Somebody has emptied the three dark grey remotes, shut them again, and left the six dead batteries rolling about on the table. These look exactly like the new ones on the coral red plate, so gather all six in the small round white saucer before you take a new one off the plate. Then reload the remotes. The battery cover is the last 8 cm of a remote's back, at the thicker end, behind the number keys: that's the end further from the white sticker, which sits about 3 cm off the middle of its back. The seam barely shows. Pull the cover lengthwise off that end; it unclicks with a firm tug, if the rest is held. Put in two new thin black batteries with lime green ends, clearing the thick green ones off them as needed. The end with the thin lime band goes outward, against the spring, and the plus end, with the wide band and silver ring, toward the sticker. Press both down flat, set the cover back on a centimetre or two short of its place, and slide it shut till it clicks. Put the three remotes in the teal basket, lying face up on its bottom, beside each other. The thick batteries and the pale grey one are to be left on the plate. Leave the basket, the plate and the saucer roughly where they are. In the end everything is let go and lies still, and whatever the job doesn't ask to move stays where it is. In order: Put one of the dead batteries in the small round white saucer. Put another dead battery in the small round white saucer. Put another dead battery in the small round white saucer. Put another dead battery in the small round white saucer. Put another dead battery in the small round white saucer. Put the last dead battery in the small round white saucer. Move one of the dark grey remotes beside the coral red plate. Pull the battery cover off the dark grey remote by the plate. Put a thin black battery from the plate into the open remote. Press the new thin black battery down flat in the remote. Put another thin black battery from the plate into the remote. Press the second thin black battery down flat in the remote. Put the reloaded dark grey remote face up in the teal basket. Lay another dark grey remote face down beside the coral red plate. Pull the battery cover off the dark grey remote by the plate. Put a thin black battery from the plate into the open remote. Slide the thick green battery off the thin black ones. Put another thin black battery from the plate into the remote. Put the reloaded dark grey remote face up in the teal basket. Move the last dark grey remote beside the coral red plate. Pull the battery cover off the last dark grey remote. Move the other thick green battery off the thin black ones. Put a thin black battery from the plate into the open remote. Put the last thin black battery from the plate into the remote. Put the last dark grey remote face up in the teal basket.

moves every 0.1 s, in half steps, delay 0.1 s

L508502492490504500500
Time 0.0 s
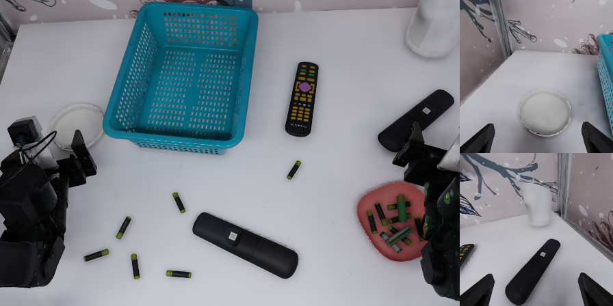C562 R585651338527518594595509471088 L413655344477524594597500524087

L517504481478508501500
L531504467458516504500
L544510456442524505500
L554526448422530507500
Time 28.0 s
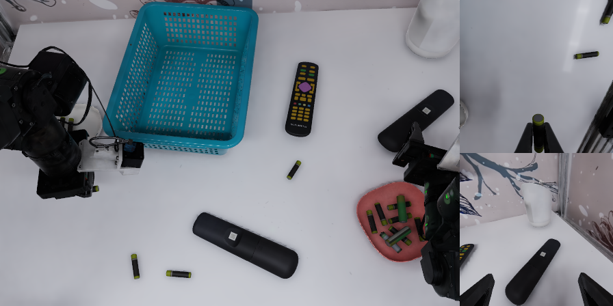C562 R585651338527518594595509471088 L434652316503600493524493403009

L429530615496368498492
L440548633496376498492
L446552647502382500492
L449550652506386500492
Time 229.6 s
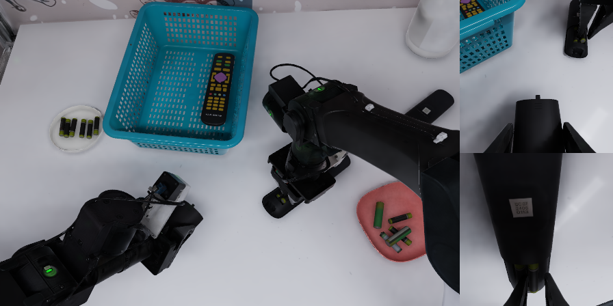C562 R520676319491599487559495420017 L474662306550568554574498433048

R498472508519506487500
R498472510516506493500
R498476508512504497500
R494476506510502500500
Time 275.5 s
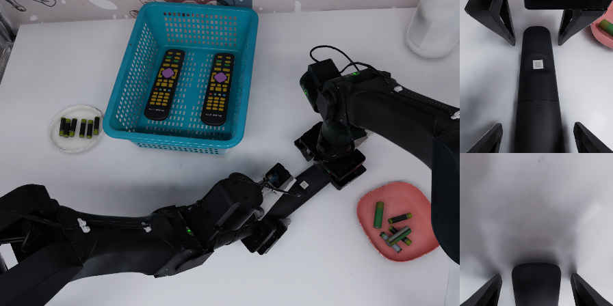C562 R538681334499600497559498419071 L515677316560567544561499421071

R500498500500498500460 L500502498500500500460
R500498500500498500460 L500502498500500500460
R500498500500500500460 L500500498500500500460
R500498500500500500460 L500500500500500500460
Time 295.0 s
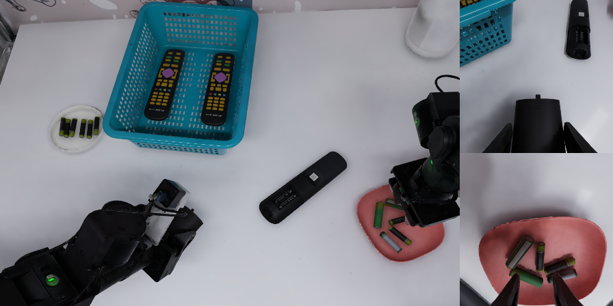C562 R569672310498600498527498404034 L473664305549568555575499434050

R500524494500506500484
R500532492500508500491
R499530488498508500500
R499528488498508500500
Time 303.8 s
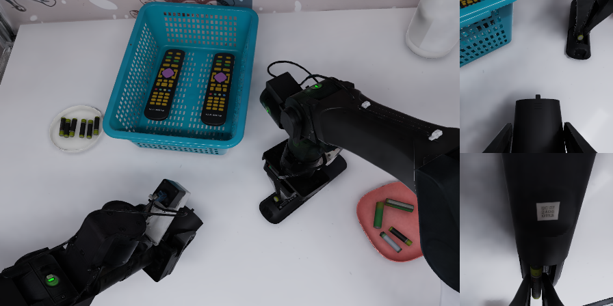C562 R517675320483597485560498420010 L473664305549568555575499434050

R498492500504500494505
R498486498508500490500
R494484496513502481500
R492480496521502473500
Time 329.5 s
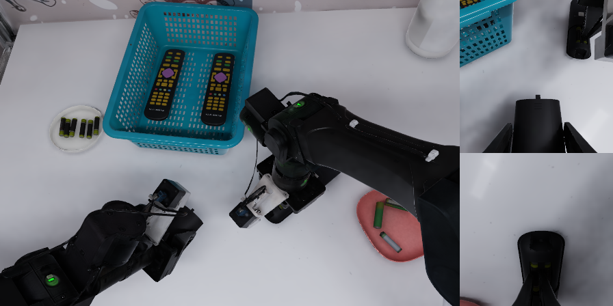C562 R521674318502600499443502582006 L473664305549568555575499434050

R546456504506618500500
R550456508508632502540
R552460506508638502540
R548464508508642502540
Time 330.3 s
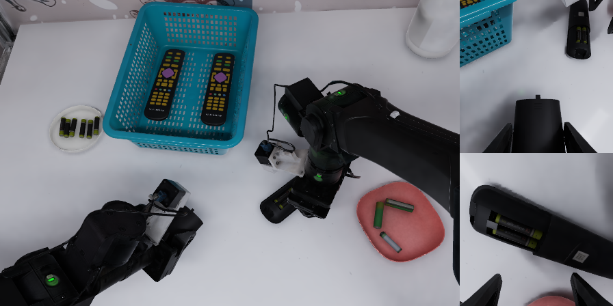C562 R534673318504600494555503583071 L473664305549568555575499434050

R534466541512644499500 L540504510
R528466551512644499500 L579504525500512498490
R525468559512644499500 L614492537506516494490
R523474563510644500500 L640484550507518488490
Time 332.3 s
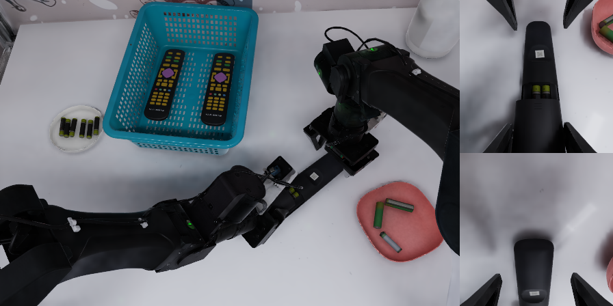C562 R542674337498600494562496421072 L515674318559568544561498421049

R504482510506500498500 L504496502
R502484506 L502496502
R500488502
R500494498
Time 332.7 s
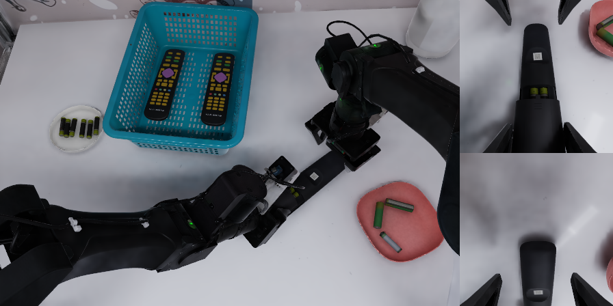C562 R543672339499600497561498421072 L516674318560567544561498421049

hold
R500502496
R500502496
R500502496
R500502496
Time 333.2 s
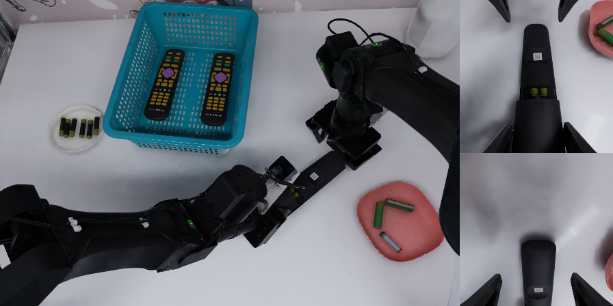C562 R543671339499600497561499421072 L516674318560567544561498421049

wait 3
R502518498
R504528500500502500500
R504536500
R504542498
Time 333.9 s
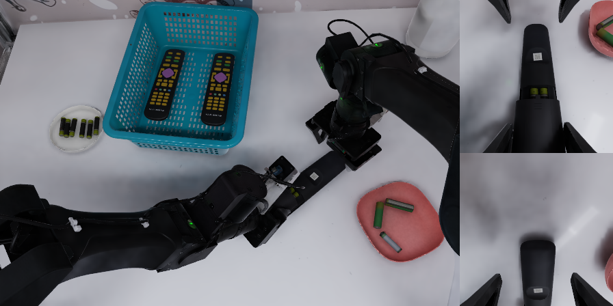C562 R543672339499600497561498421072 L516674318560567544561498421049

R504542500
R504542500
R504542500
R504544498
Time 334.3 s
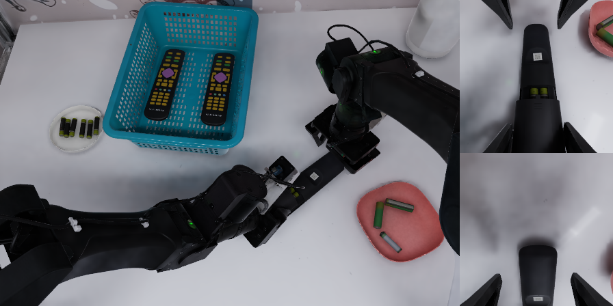C562 R543674339499600498561500421072 L516674318560567544561498421049

R504546496
R504544496
R504540496
R504538494
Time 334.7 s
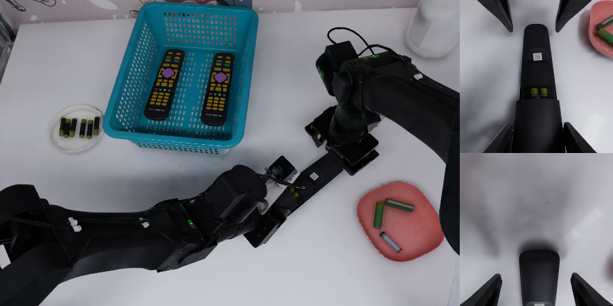C562 R543676340498600500561501421072 L516674318560567544561498421049

R504536492494502498500
R506536492494502498500
R506536490492502498500
R504530492494502498500
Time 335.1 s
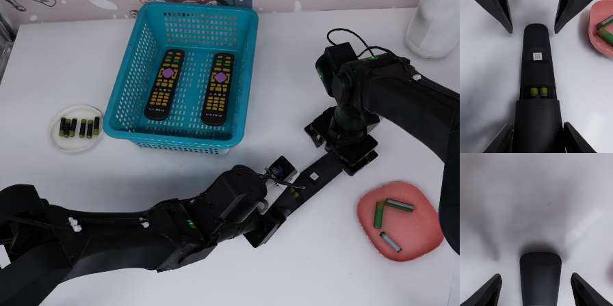C562 R543678340498600499561500421072 L516674318560567544561498421049

R502518496
R500504500
hold
R500498502500500502460
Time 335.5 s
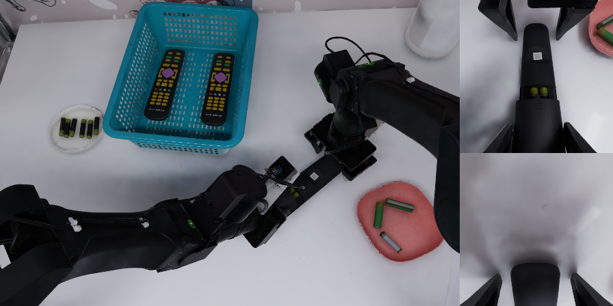C562 R544681339499600497561498420072 L516674318560567544561498421049

R500498500500500502460
R500498500500500500460
R498498500500500500460
R498498498500500500460
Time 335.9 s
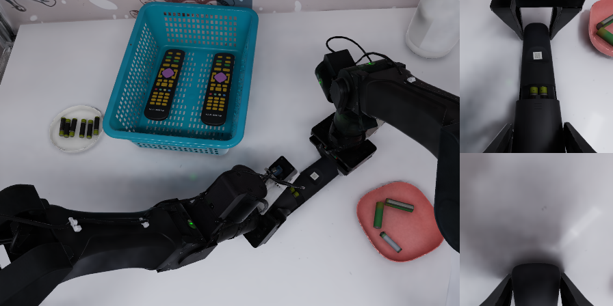C562 R544681339499600497560498420047 L516674318560567544561498421049

R498498500500500500460
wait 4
L502506500
L504512500
L506522502
L506530502
L506526502
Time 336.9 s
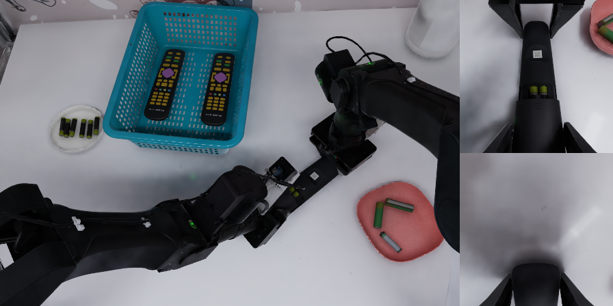C562 R544681339499600497560498420047 L516675318559568544561498421049

L510516506
L514508507
L519506511
L519506511
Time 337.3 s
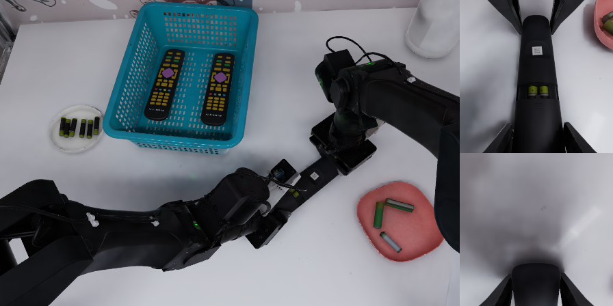C562 R544681339499600497560498420047 L517678318559568544561498421049

L517506511
L517506511
L512506509
L508504508
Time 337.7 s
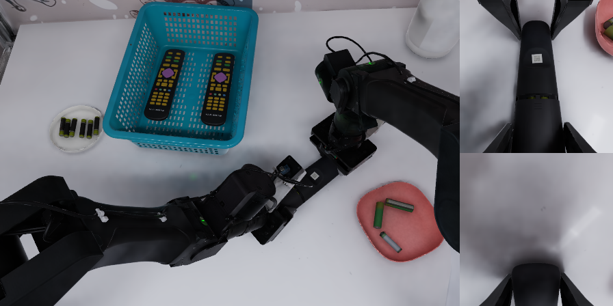C562 R544681339499600497560498420047 L519678320559567544561498421049

L504504504
L502506502
L502506502
L502506502
L502506502
L500506502
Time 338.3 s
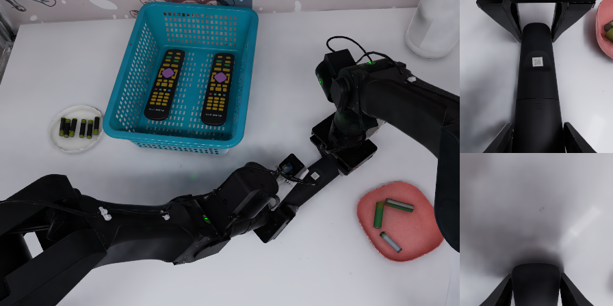C562 R544681339500600497560498420047 L520677321560567544561498421049

L500504500
L500504500
L500504500
L498504500
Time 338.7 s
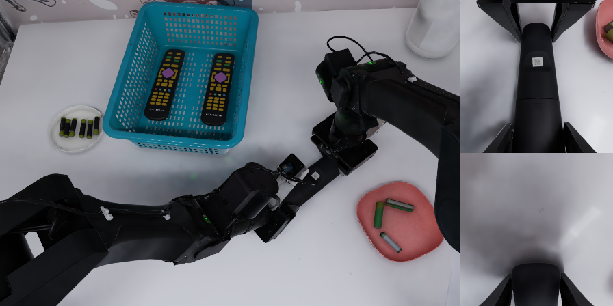C562 R544681339500600497560498420047 L520678321560567544561498421049

L498504498
L500504498
R491506486494498504490 L500498500502500498490
R483512475488496509490 L502490504504500496490
R476518461482496511490 L506488508504500494490
R468526447477494513490 L510484510506500492490
R459530436471494515490 L515480511508500490490
R453536426467492519490 L521478515509500488490
R453534426467492519490 L521478515509500488490
R455534426467492517490 L519478513509500488490
R455534426467492517490 L519478513509500488490
R455534426467492517490 L521478513509500488490
R481514467484496509490 L510488506504500494490
R506496506502500500490 L502498498498502500490
R504496506
R502498504 L502498498
L502498496
L502498496
L502498496
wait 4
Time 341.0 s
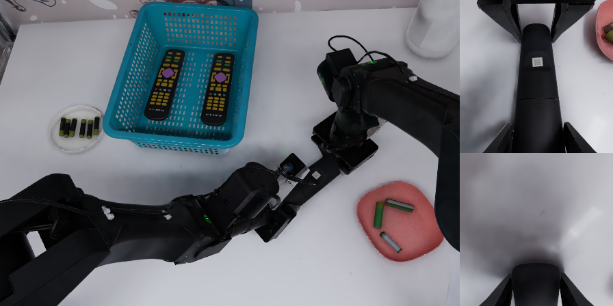C562 R545681339499600497560498420047 L521678321560567544561498421049

hold
hold
R500500502 L500500498
R502502502 L500500500
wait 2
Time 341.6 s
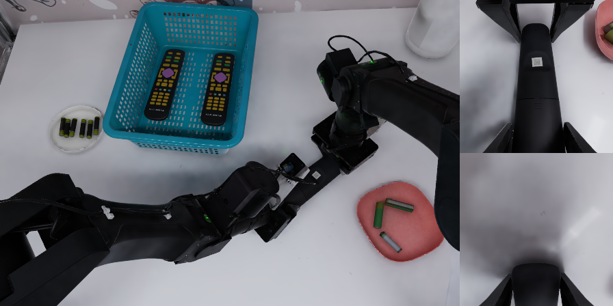C562 R545681339500600497560498420047 L521678321560567544561498420049

L500500500500500500523
L500500500500500500523
L500500502502498500517
R504502502 L498498506
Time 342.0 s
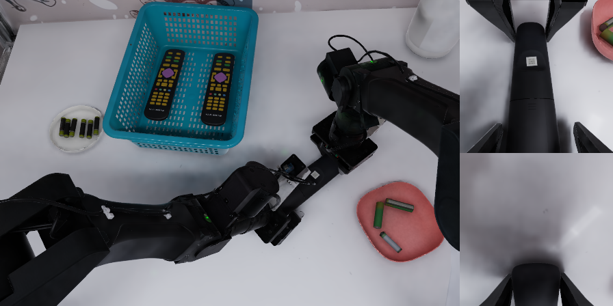C562 R544681339498600497560499420047 L521678320561567542559496419070

R506502500 L496498508504496502500
R506502500 L496498510
R506502500 L498498508
R504502500 L498484506
R504502500 L498470506
R504498498 L498442504
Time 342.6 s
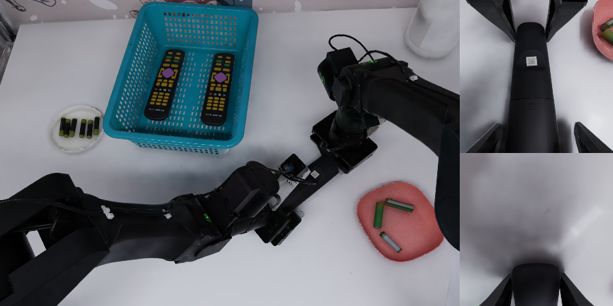C562 R544681340497600497560499420047 L521678320560568542560497420071

R502494500 L500414504
R502474498 L500382502502498496500
R500454496502500500490 L498370502
R496422492510498506490 L486374499490496492500
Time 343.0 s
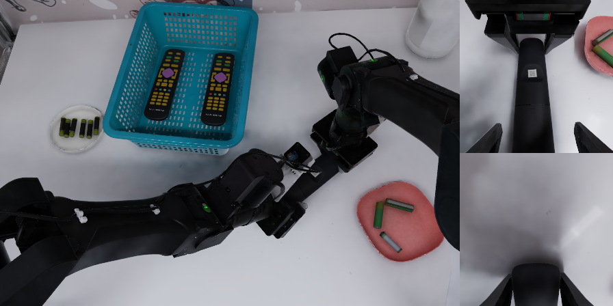C562 R544680340498600498560500420047 L522667321561567543560497420071

R493394486517496511490 L476386495478496493500
R487358487531494525490 L466386494459494488500
R481342483542492534490 L460380492447494480500
R477342479548490542490 L455376486435496473500
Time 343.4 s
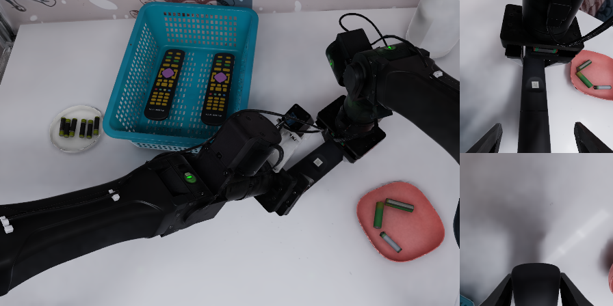C562 R544666340493599508561511422047 L521647324563566540562488423071

R471348481554488550490 L453376478426500465500
R464356490563486557490 L457388472416504460500
R460356494569484563490 L461396468410508454500
R454364500573484567490 L472414465408512450500
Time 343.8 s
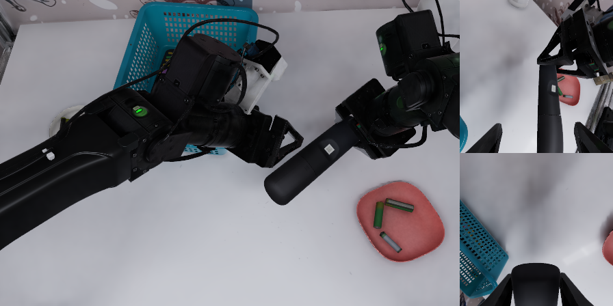C562 R543644336471590531557543430047 L514628329574563525561454435071

R448366506577482571490 L482428465407514444500
R446386508579482571490 L495458470409516442500
R448398508579482573490 L505482478413518440500
R452412508579482571490 L511504487423518439500
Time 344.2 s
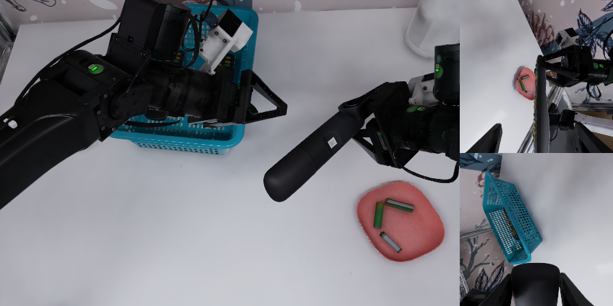C562 R539632333446565554542576450047 L510617329589546503543419461071

R454412510579482569490 L516516491431518441500
R460408508575484563490 L518506497445518444500
R464400504573486557490 L516490499458516446500
R472398501566488545490 L510474498474514455500
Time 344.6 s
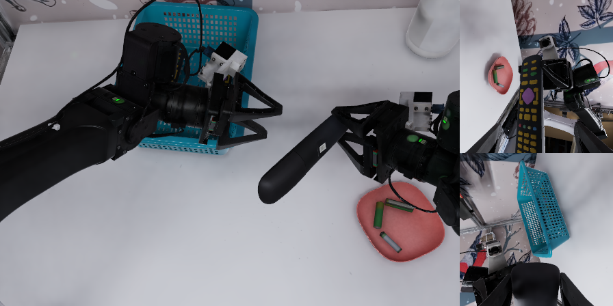C562 R535633333431534564519594471047 L512626330597521489520402495071

R480408499556488536490 L504466494486512463500
R486418495543490524490 L500464490495510474500
R490430490533492517490 L496470490499508484500
R491444488525494511490 L493480488502506492500
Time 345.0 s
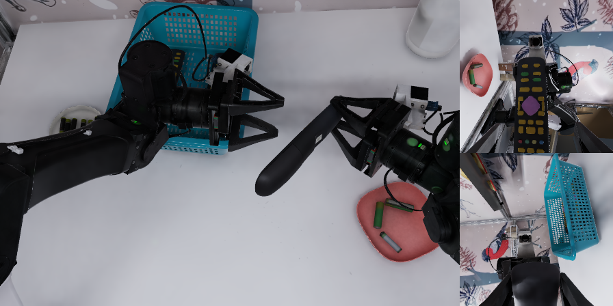C562 R533627335426512566505599488047 L514624331599503485504400504071

R493458488518496509490 L494494490500506496500
R495466488516496507490 L494500492
R495472488514496505490 L494504492
R496474492512496503490 L494508494
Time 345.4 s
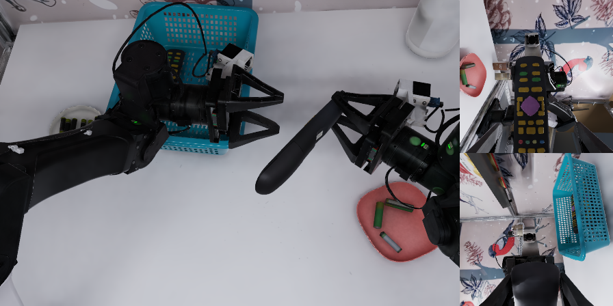C562 R532624334425506565502600493047 L514621330599500483501400503071

R498478494510498502490 L496508496
R500484496506500500490 L498506498
R500492498
hold
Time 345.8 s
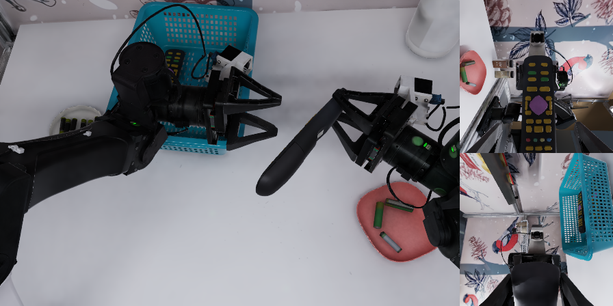C562 R532621333424502565500600497047 L513621330598500482501400504071

hold
R500504502
R500504502
R500504502
R500504502
R502504502
R502504502
hold
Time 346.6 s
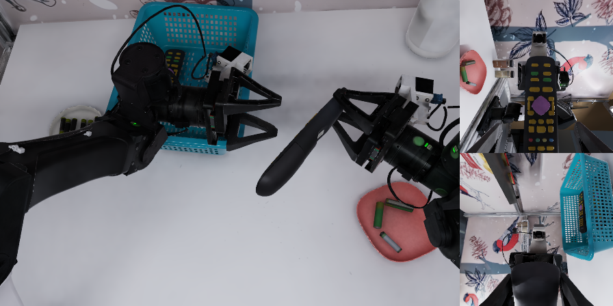C562 R532621333424502565500600498047 L513622330598500482501400504071

hold
hold
hold
L511498485
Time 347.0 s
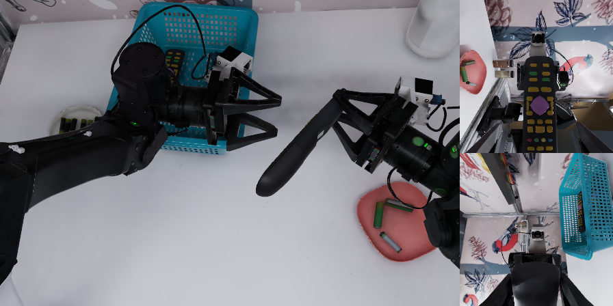C562 R532621333424502565501600497047 L513622330598500482501400504071

L525494469502502498500
L536490456
L548482448506504496500
L542474456508502496500
L531470469510498496500
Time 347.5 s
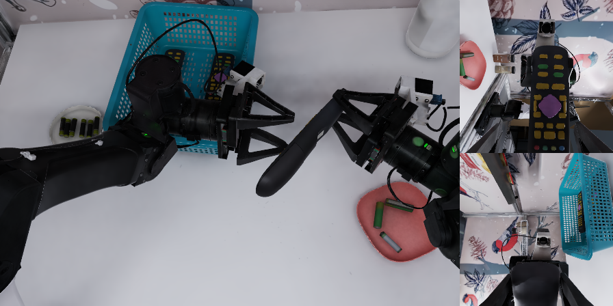C562 R532621333424502565501600497047 L518625323598501479503400507071

L515470483510496496500
L508470492508494496500
L506468490508498496500
L503468488508498494500
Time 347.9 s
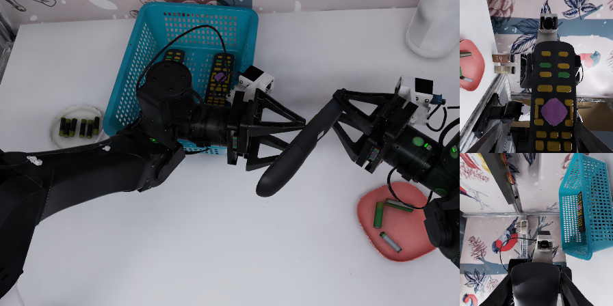C562 R532621333424502565501600497047 L521625322598502480503400506071

L503468488508500494500
L503466488508500494500
L503466488508500494500
L501472488506502496500
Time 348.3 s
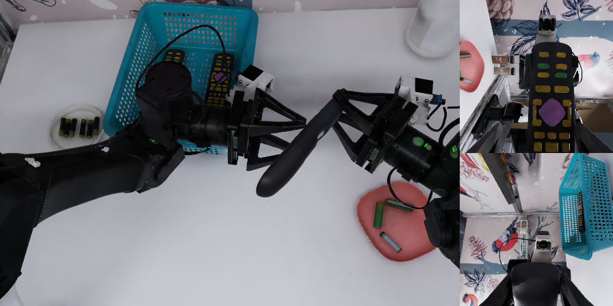C562 R532621333424502564501600497047 L521624321598501481502400505071

L500484496
L498498506
L498504508
L498504508
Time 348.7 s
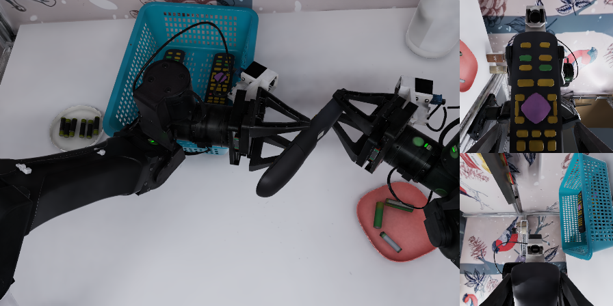C562 R532621333424502564501600497047 L522620320598500480500400503071

L500504506
L500504504
L500504504
L500504504
L500504504
L500504504
L500504504
L500502504
L502502502
L502504502
L502504500
L502504500500500500460
L500502500500500500460
L500500500500500500460
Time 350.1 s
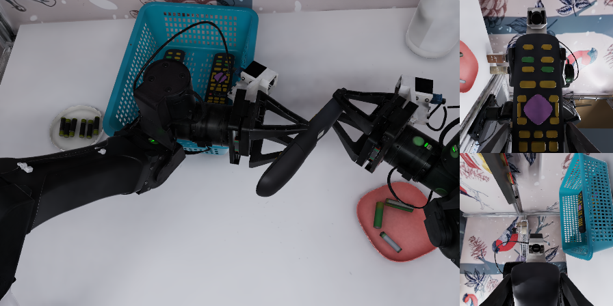C562 R532621333424502564501600497047 L522621320598500480501400503052

L500500500500500500460
L500500500500500500460
L500500500500500500460
hold
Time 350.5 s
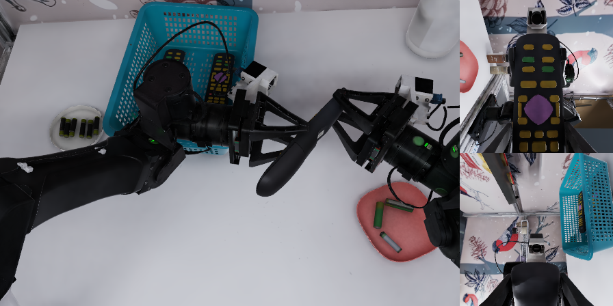C562 R532621333424502564501600497047 L522621320598500480501400503049

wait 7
R500500500500500500527
R500500500500500500527
R500500500500500500524
hold
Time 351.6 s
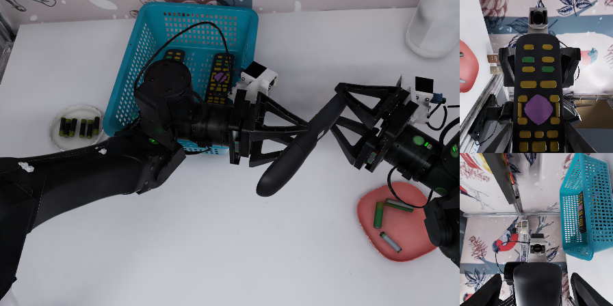C562 R532620333424502564501600498072 L522621320598500480501400503049

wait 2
R517502481 L503490524504492504490
R534502464 L506484548508482508490
R556522463493506488500 L508472598515466513490
R563548465487508477500 L508468634519452519490
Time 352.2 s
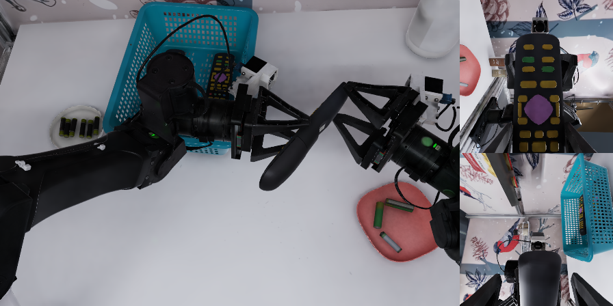C562 R536619332425501567501600500072 L523619324599502484503400501049

R548594500474510453500 L499482664521442533490
R531634529461512436500 L492510677522438545490
R521652531454508420500 L472552675521438561490
R523660517452504408500 L453584668519440571490
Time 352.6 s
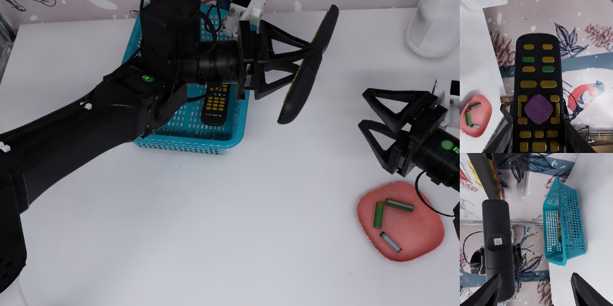C562 R544627335433520571521598492072 L523610349598513512514402488049

R527658481450492404500 L427618649516446583490
R532652459448482402500 L410632632516452591490
R539636434446468402500 L393644607512464598490
R540624418444458406500 L382646587511474602490
